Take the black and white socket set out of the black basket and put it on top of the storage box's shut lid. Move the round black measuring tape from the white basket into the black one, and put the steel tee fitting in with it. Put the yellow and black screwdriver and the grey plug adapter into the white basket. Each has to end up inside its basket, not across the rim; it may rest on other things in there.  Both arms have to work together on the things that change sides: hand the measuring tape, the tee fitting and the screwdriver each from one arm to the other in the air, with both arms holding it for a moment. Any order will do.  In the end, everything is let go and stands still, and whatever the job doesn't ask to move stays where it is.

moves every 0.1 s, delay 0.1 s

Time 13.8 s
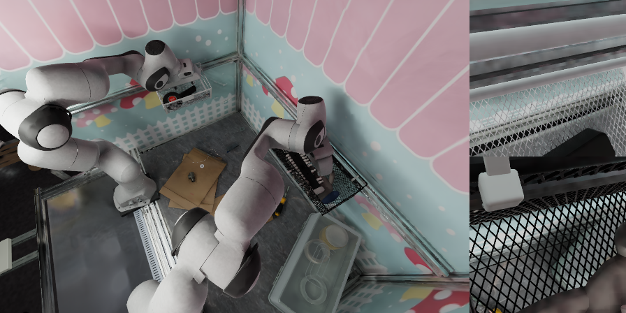C560 R575677346529592472516467407077e485627266 L434673456514591539596478517079e361604341

R493503498
R493503498
R493503498
R493503498
R493503498
R493503498
R492503496 L500501494496495506500
R491503494 L500501488493491512500
R490501493 L502497480488484520500
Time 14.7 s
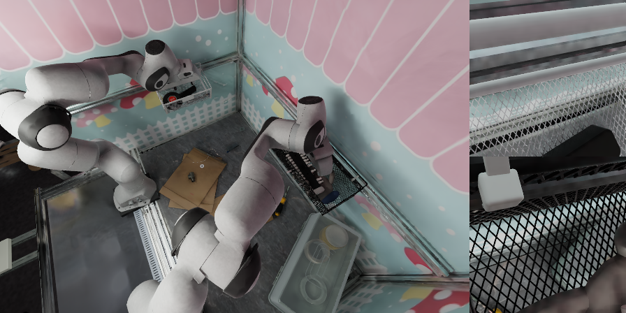C560 R575677346529592473516467407077e485626266 L433675453510593534597483519079e362604341

R489500492499501502500 L504491478487479526500
R489498492499502502500 L504490481487476530500
R488495492498503503500 L505493487487475531500
R488493491498503503500 L505506502491481524500
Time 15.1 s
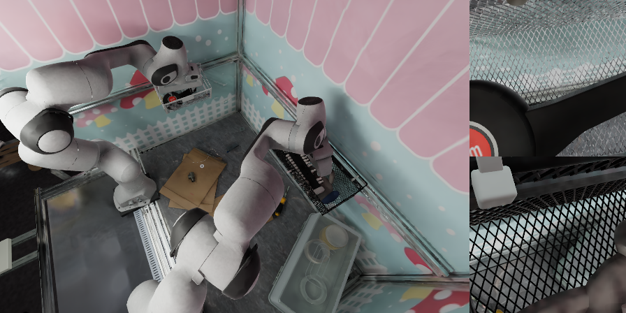C560 R575678345529592473515468406077e485626265 L433672440481597516592512538079e366603342

R488491491498503503500 L505518515495486518500
R488489491498504502500 L502527524499491511500
R487487490498505502500 L499530525501494507500
R500500500500500500500 L500500500500500500500
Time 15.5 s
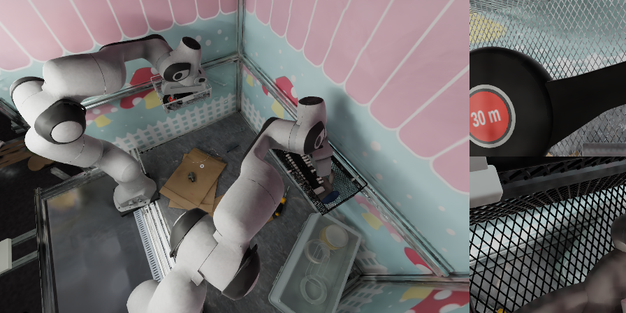C560 R574677345528592474511470405077e485626265 L434675439469595507587525543079e371602348

R500500500500500500500 L500500500500500500500
hold
hold
L499501502
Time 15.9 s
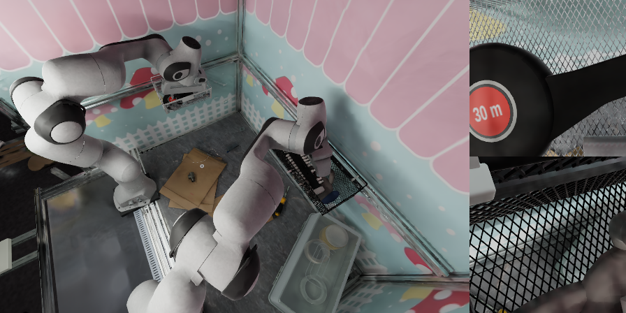C560 R574677345528592474511470405077e485625265 L434675438470595507587525542079e371602347

L499501502
L499501502
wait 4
L500499506502498501500
L500498511503497503500
L500498516504496504500
L501497520504495505500
L501503522504496505500
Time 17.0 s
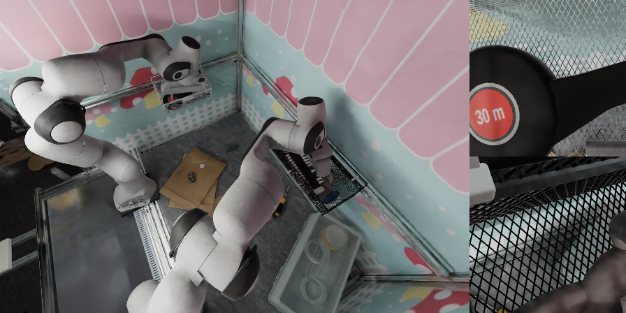C560 R574677345528592474511470405077e485625265 L433675439469595507586525544079e371602348

L501509523503496505500
R501500501498498501500 L501517522503497504500
R502501501497496502500 L501522521502498503500
R503502502496494503500 L501520520502499503500
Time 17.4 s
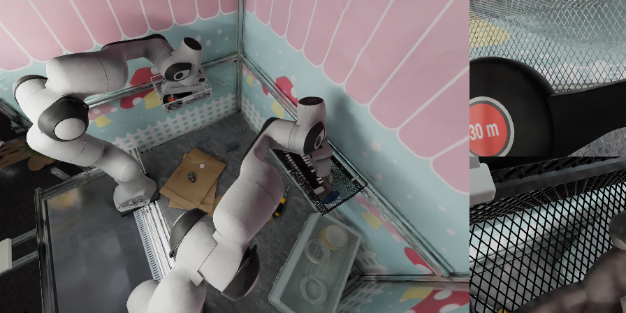C560 R574677345528592474511470405077e485625265 L433678442467594507584526547079e372602350

R504503502495493503500 L499518518502499503500
R503503502495494503500 L497512517503500503500
R502503501496495503500 L496507516504501503500
R500502500496496502500 L494503519506505504500
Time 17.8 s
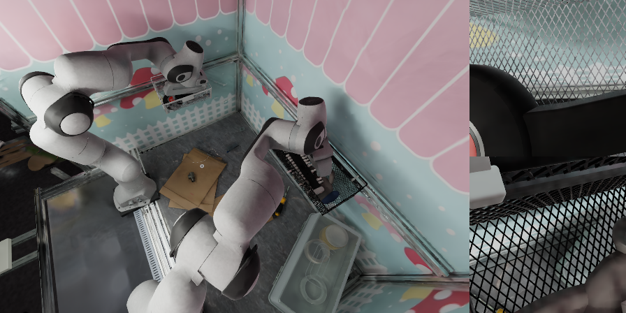C560 R575678345528592474514469406077e485626265 L432682445466594507584527547079e374602353

R498501499496497502500 L492500521508509506500
R496501498496497502500 L491499523509513507500
R494501497496497502500 L489499523510515507500
R494501497496497502500 L489498523510516507500
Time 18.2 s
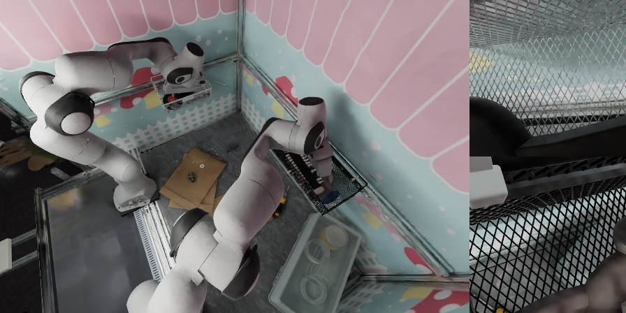C560 R575678345528592474514469406077e485626265 L431682450463591517587528541079e374602353

R494501497496497502500 L487497522510516507500
R494501497496497502500 L488496516507512506500
R494501497496497502500 L490495510505508504500
R494501497496497502500 L492495506503505503500
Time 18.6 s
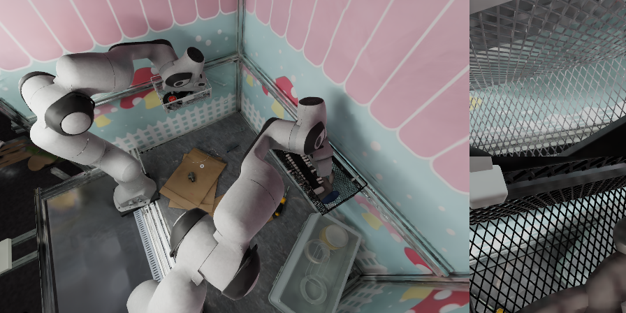C560 R575678345528592474514469406077e485626265 L429682454461588527590530533079e374602353

R494501497496497502500 L493495505503504502500
R494501497496497502500 L493495505503503502500
R494501497496497502500 L494495505503503502500
R494501497496497502500 L495496504502502501500
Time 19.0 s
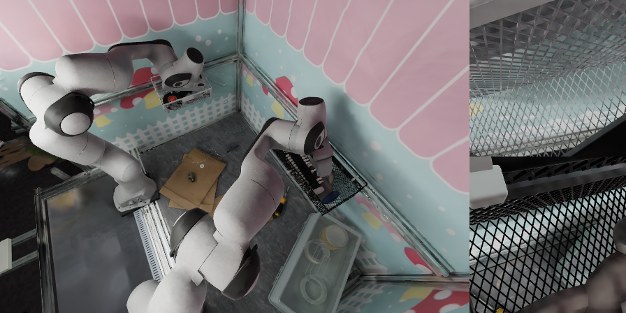C560 R575678345528592474514469406077e485626265 L428682454461587529590530532079e374602353

R494501497496497502500 L497497502
R494501497496497502500 L499498500
R494501497496497502500 L500500500
R494501497496497502500
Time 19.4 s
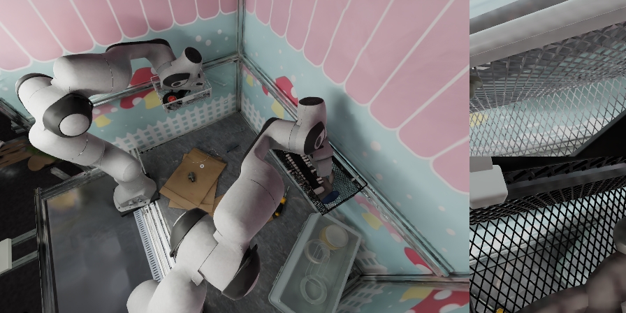C560 R575678345528592474514469406077e485626265 L427681455461587530590530531079e373602352

R494501497496497502500
R494501497496497502500
R494501497496497502500
R494501497496497502500
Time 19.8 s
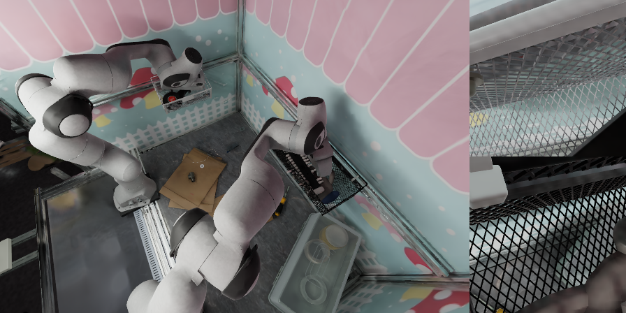C560 R575677345528592474514469406077e485626265 L427681455461587530590530531079e373602351

R493500496496497502500
R491500494496497502500
R491498493496498502500
R490497492496498502500
R490495492497499502500
R489493492497500502500
R489491492497501502500
R488489491497503502500
R488487491497504502500
R487486490497504502500
R487485490497505502500
R487485490497505502500
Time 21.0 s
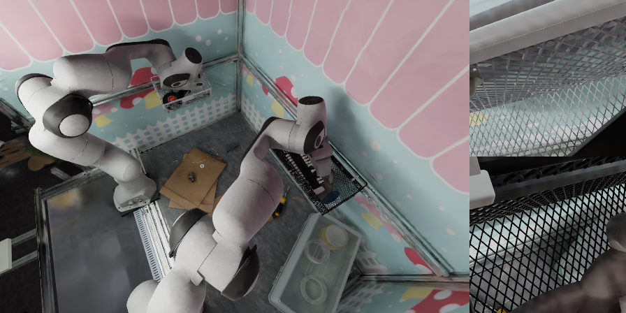C560 R574676345528592474510470405077e484625265 L427681455461587530590530531079e373602351

R486484490497506502500
R486484490497506502500
R485484489497506502500
R485484489497506503500
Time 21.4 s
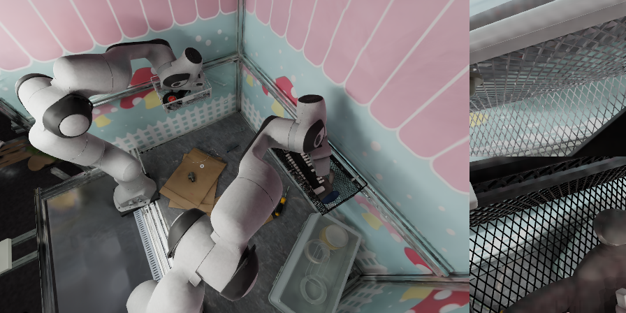C560 R573675345529592473505471405078e484625265 L427681455461587530590530531079e373602352

R485485489497506503500
R485486489497506503500
R485488490497506504500
R485490490496506504500
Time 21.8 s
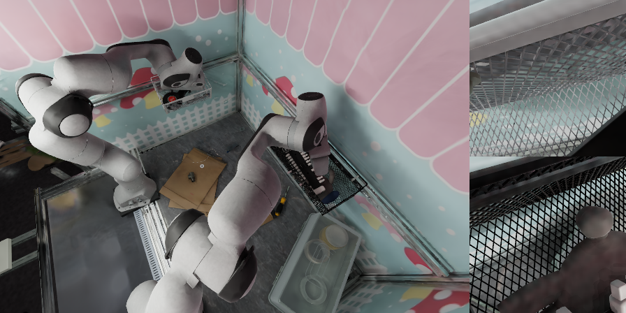C560 R572671344528592473500472404078e483624264 L427681455460587530590530531079e373602352

R487493491496505504500
R489496493496503504500
R491499494496502504500
R492501494496501504500
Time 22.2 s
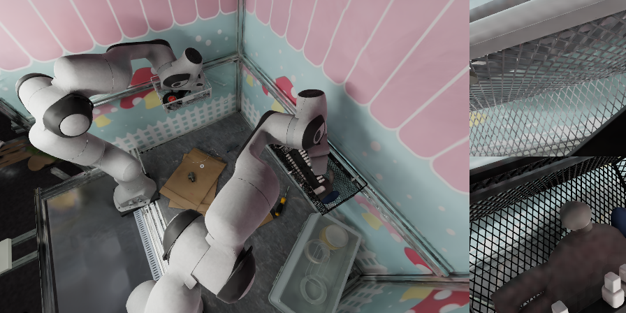C560 R570669343527592472496472404078e482623264 L427681455460587530590530531079e373602352

R492501495496501504500
R492501495496501504500
R492501495496501503500
R493502495496501503500
R493502495497501503500
R493502495497501504500
R493502495497501504500
R493502495497501503500
R493502495496501503500
R490500494497504503500
R487498493498507503500
R484497492499510504500
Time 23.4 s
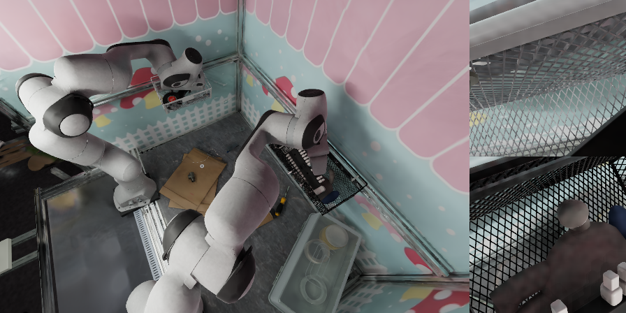C560 R570669343526592472493473404078e482623264 L428681455461587530590530531079e373602352

R482496491499511504500
R481496491499511504500
R481497491499511504500
R482499492500511504500
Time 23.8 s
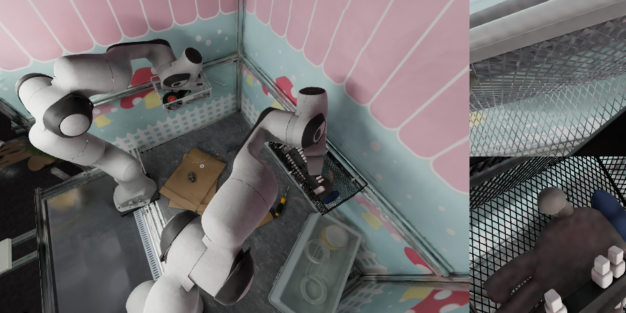C560 R566666341522593472483475405078e481621263 L428681455461587530590530531079e373602352

R482501492501512504500
R483503492502513504500
R484504493503513503500
R484506493504513503500
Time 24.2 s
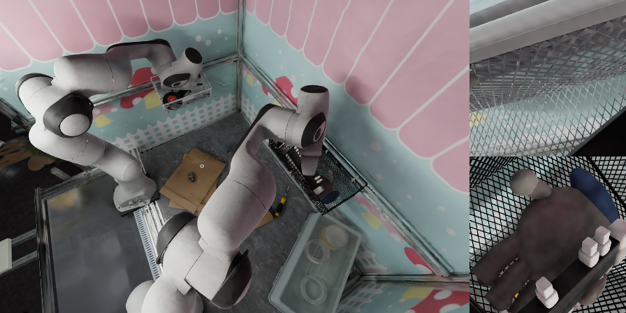C560 R562664340517595473472478407078e479620261 L428681455461587530590530531079e373602352

R485506493504513503500
R486508493505513503500
R487509494506514503500
R489510494507514503500
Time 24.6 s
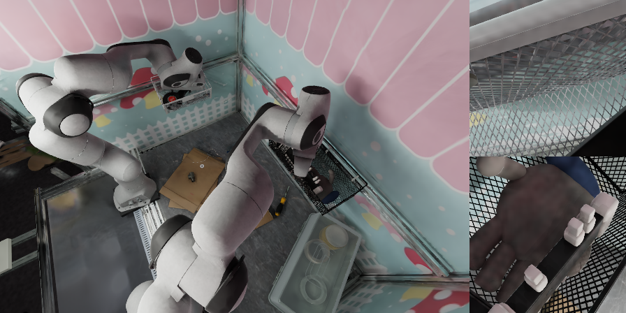C560 R557663338511597476459483410078e477617258 L428681455461587530590530531079e373602352

R490511495508514502500
R492512495509513502500
R493512496509513501500
R493513495510513501500 L501497499501502497500
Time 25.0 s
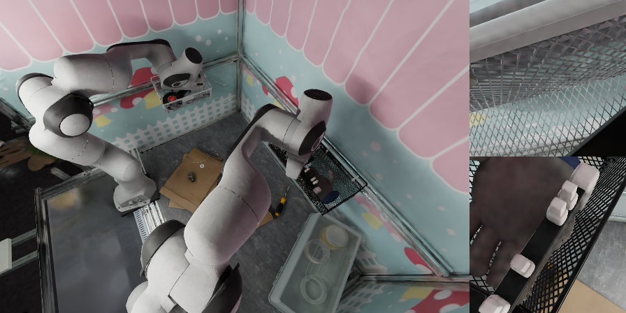C560 R553664337505599484447489416078e474614254 L428681455461587530590530531079e373602352

R493513495510513501500 L502494499502505494500
R494513495511513501500 L504490498504509488495
R494513495511513501500 L504486496506513483495
R494513495511513501500 L501486495506515484493
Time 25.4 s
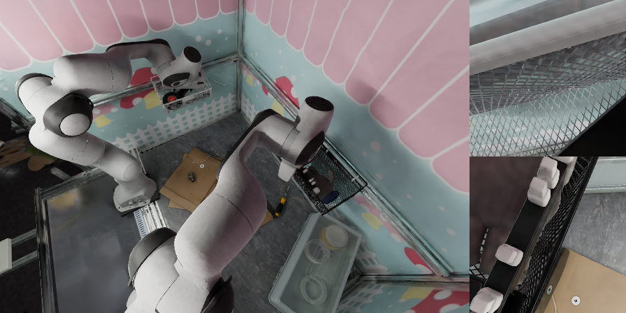C560 R549665337502600495436497423078e470610249 L431680458470589535594521527070e372602351

R494512495511513500500 L498487492505515487500
R495512495511513500500 L498491491504513492495
R495511495511513499500 L500496492503511495500
R496511495511512499500 L500499492501508497500
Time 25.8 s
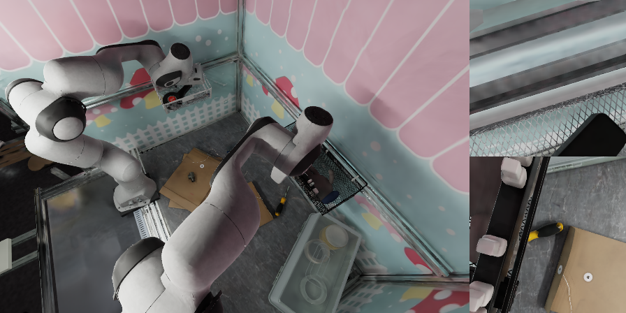C560 R545666336500600505428504431078e466607245 L432677460482589541598511519065e369602348

R497510495510512498500 L498501491500506498500
R501508496507508498500 L497501490500505499500
R503507496503505499500 L497502490500504499500
R503500496502505499500 L496505491500504499500
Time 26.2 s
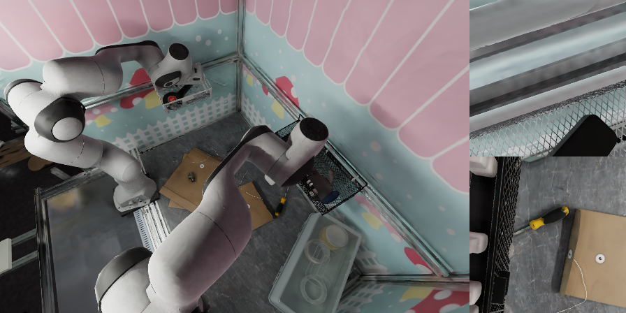C560 R543667336502599515421510440078e462605240 L433676460484589542598510516065e369602347

R503493498503506500500 L496508492500503499500
R503487500504507499500 L495510493
R503482501505507499500 L495511494
R508481505504505498500 L495511495
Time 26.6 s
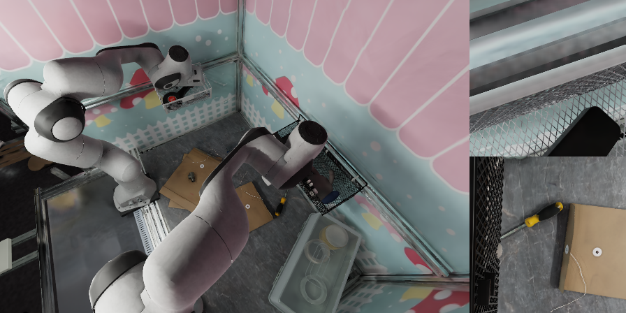C560 R540667335500599517416509446078e460605239 L432679459485590542598509515065e369602347

R513482509504503497500 L495511497501501501500
R521484517503503497500 L495512498
R527484525502503497500 L496512500
R533483533502503497495 L496513501
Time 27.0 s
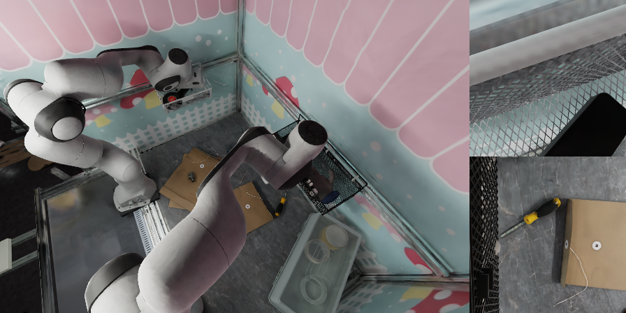C560 R540664336501598519414510449078e460605239 L432682458485590541599509514065e369602348

R537484540502502497495 L496513503
R534491537501501497495 L496511504
R530497532 L496508504
R524502525500500497495 L496505504503499501495
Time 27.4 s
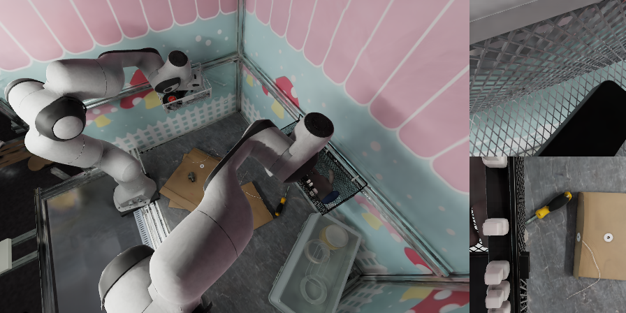C560 R545663342501598520413511452061e464606242 L432684458486590541599509514065e369602348

R520503519500499497500 L496504503503499501495
R518504516500499496491 L496504503503499502491
R518505515500499496495 L497504502502500501491
R518508515501499495493 L499503501501500501495
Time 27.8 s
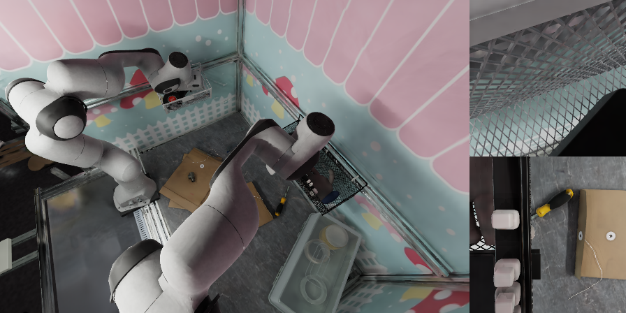C560 R546666343500598519413509452055e466607244 L431684459485589543598510514049e369602348

R518511514501499495491 L500502500500500500491
R516509513500499496495 L501502499500500500495
R510508509499499497508 L501502499500499500491
R512502510500499496500 L503502497499499499491
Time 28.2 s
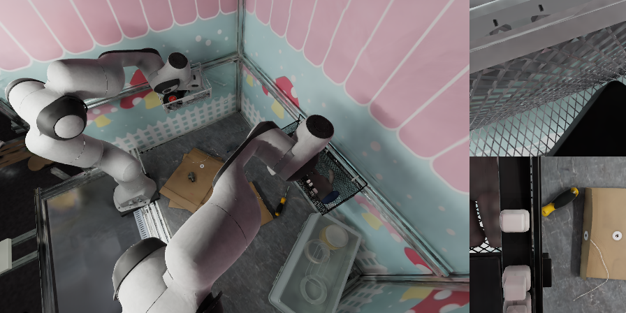C560 R547669344501598520413510452047e467608245 L430684460484589543598510514045e369602349

R513498510500499496500 L503502497499499499495
R513498510500499496500 L503502497499499499495
R513498510500499496500 L503502497499499499495
R512498510500499496500 L503502497499499499506
